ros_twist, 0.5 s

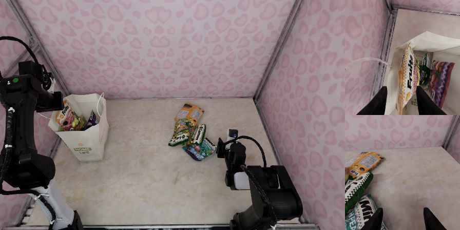R 384 -313 89, 94 -5 -33, -6 -100 -2, 57. L 426 419 296, 45 17 -88, 20 -98 -9, 45. Camera -116 -66 880, 64 1 -77, -1 -100 -1

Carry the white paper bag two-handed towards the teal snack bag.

right_twist: {linear: {x: 0.023, y: 0.112, z: 0.043}, angular: {x: 0.40, y: 0.03, z: 0.14}}
right_gripper: {position: 0.056}
left_twist: {linear: {x: -0.038, y: -0.039, z: 0.110}, angular: {x: 0.05, y: -0.30, z: 0.02}}
left_gripper: {position: 0.046}
